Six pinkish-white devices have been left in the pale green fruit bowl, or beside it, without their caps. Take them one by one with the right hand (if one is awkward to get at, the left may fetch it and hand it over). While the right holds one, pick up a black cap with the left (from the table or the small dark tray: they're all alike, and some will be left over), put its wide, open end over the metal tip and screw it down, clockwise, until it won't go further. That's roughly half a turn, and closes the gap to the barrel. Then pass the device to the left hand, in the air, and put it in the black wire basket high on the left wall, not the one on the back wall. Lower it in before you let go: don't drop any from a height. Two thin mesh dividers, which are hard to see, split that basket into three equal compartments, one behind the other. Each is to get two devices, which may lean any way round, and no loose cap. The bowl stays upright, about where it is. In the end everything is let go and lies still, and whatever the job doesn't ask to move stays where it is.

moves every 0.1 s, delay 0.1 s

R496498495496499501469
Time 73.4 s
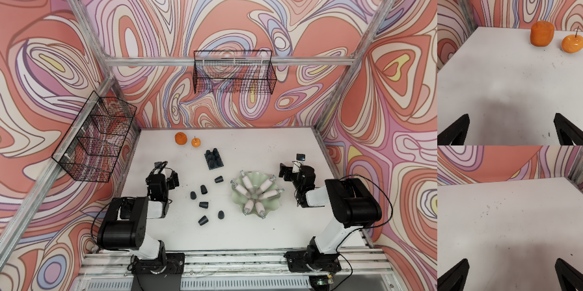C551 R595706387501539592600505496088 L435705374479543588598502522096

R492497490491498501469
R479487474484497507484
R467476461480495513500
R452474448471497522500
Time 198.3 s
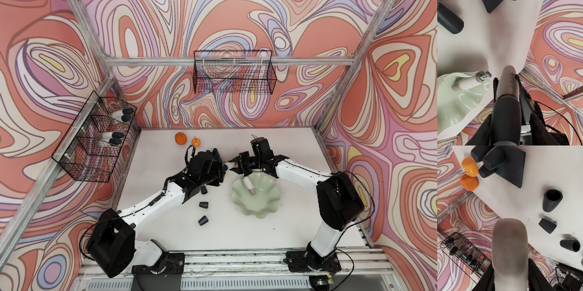C551 R516687374422556529519565427032 L509676363555555562495428569041

L497502497
L499500498
hold
hold
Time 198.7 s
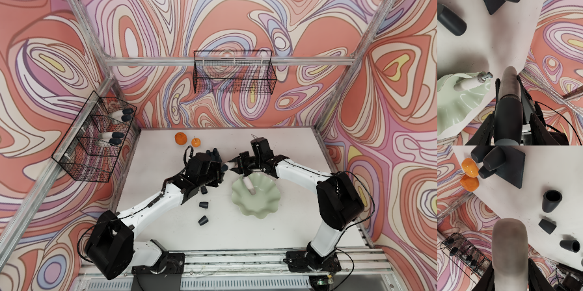C551 R516687374422556529519565427032 L509676362556555562495428569041

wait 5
L500501500500499500495
L500501500500500500495
L500501500500500500489
L500500500500500500489
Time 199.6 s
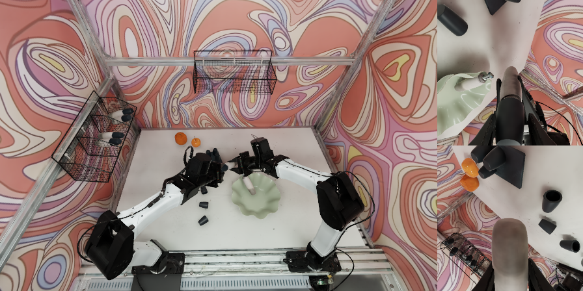C551 R516687374422556529519565427032 L509677362556555562495428569033

L500500500500500500489
L500500500500500500489
L500500500500500500495
L500500500500500500495
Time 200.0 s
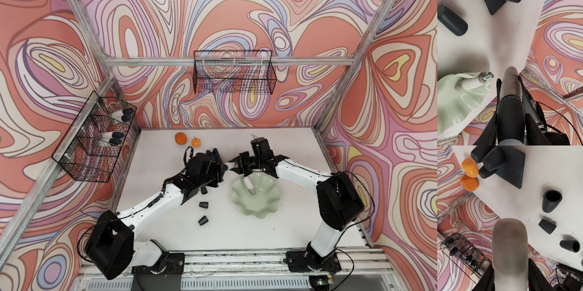C551 R516687374422556529519565427032 L509677362556555562495428569031

L500500500500500500495
L500500500500500500505
R497498498 L505502506499500500500
R494497495 L509505511498500501500
R495498495 L509504511499501502500
R495497495 L508503509501502503500
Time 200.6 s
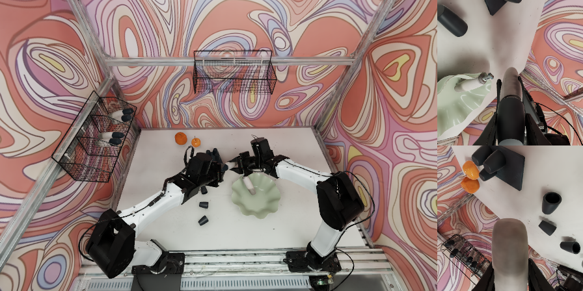C551 R517688375425558532518565426032 L510678364555556561496428570031

R492497490499495501490 L504507502510512514500
R491499487498493499490 L501514499517521525500
R491499486497492498490 L501514499529533538500
R491498485495491497490 L501514499537540547500
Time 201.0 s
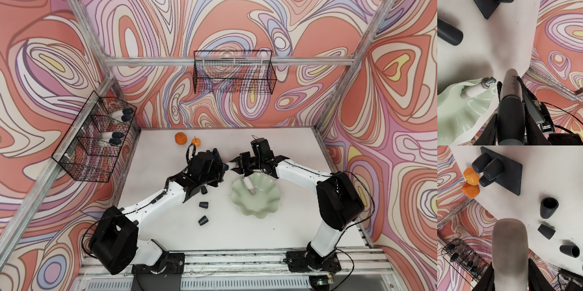C551 R517689375426559532519564425032 L510679363556557560519421558031

R492496489496491498490 L501511500542544551500
R494496492496491498490 L500511501544545552500
R492497491495491499490 L499512501544546553500
R492498491495491499490 L499513501544546554500
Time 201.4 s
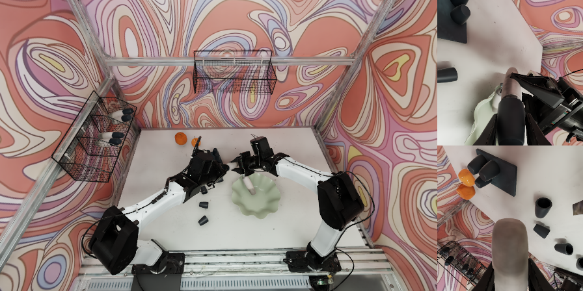C551 R518688374427563528524561425032 L510679363556556560573432496031

R493500492494491499490 L498514500544545554500
R494501493494492498490 L497514501544545554500
R494502494494492498490 L497514501544545554500
R494501494495492498490 L497513501544545554500
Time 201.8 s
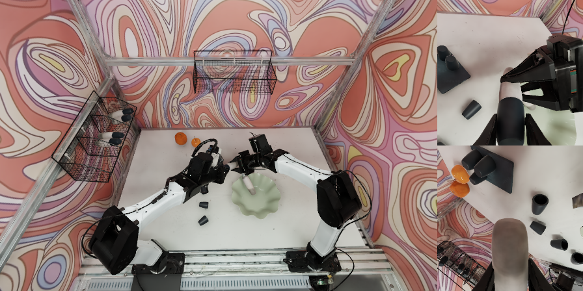C551 R518688373428566523528558423032 L510679364556556561581477446031

R494500494495492498490 L499505504546545553500
R495500494495492498490 L501497507548544553500
R495500493495491498490 L501498506548545553500
R495501492495491498490 L501499505548545555500
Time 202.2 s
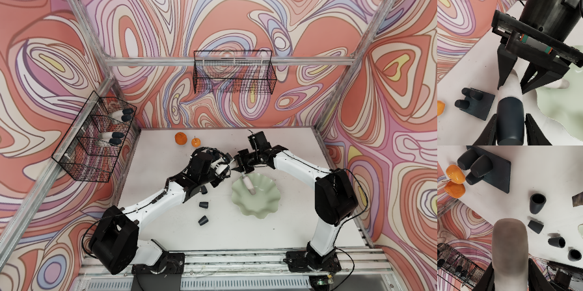C551 R517686375429567521531557424032 L509677365555555563545545423032

R497506488492491496490 L503502502549548558500
R498509487491491496490 L503503502550549559500
R498510487490492496490 L504503501549550560500
R499512487490492496490 L506504498550552561500
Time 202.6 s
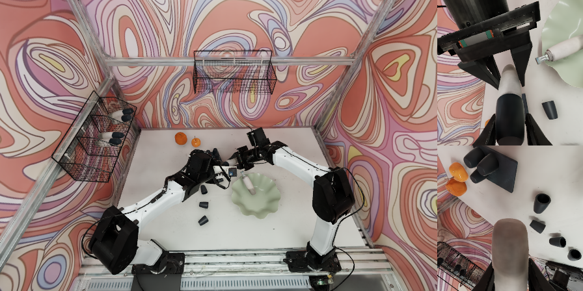C551 R517685375430570518535554423032 L508676367553554565489581443032

R497508490492493498490 L507504498543546553500
R496505493493494499490 L508504497536541546500
R497505492494494499490 L508506496524530534500
R497504493495495500490 L508507495512519521500
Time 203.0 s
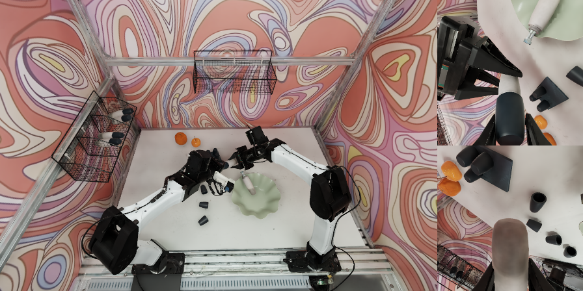C551 R516685375431571515537553424033 L508675367554552566447582478031

R497505493495496500490 L506508491505512513532
R497506492494496500490 L503509488502509509532
R497505493495497500490 L503507489499506505519
R497505495495497500490 L502506491498503502500
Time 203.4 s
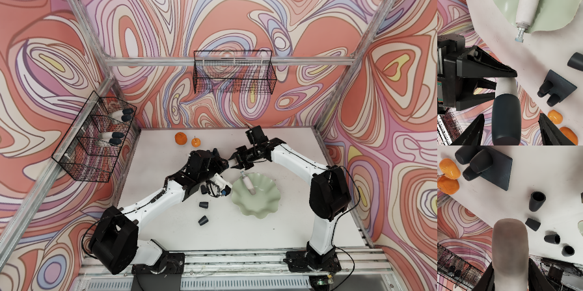C551 R516685374430571513538552423033 L508677366553554565439578486062

R498505496496498500490 L503503492498502501500
R499505497497498500490 L503501493
R500503497 L503501493
L503501493
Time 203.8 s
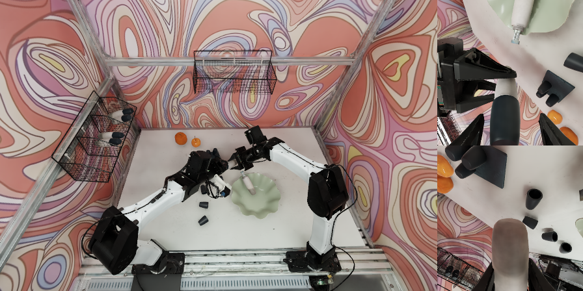C551 R516687373430571509540549422033 L508677366553555564438577486062

L503501495
L502501497
L501501498
hold
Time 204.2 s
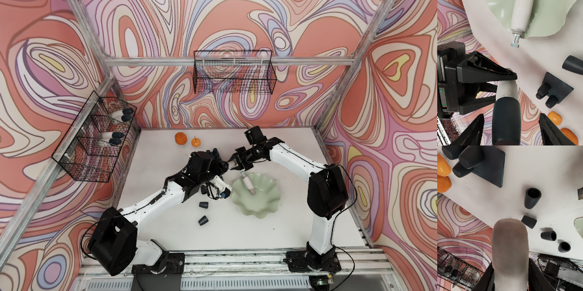C551 R516687373430571508540549422033 L509678364554556563437577486062

hold
hold
hold
L508501505499501499500
